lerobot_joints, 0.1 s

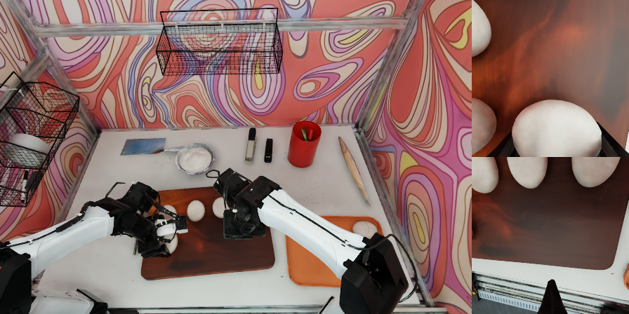R joints 46 89 75 -65 -5 41, 208 -68 141, 8 19 -98, 9 -98 -19, 0. L joints -25 80 44 -42 15 51, 212 157 51, 6 -33 -94, -97 -23 2, 67. Camera -100 -99 854, 63 5 -78, 4 -100 -4
{"right_j1.pos": 46.2, "right_j2.pos": 89.3, "right_j3.pos": 74.8, "right_j4.pos": -64.7, "right_j5.pos": -4.5, "right_j6.pos": 41.4, "right_grip.pos": 0, "left_j1.pos": -24.8, "left_j2.pos": 80.0, "left_j3.pos": 44.3, "left_j4.pos": -42.5, "left_j5.pos": 15.4, "left_j6.pos": 51.1, "left_grip.pos": 68}

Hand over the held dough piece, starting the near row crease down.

{"right_j1.pos": 46.2, "right_j2.pos": 89.3, "right_j3.pos": 74.8, "right_j4.pos": -64.7, "right_j5.pos": -4.5, "right_j6.pos": 41.4, "right_grip.pos": 0, "left_j1.pos": -22.9, "left_j2.pos": 79.8, "left_j3.pos": 41.7, "left_j4.pos": -40.6, "left_j5.pos": 15.6, "left_j6.pos": 52.7, "left_grip.pos": 26}
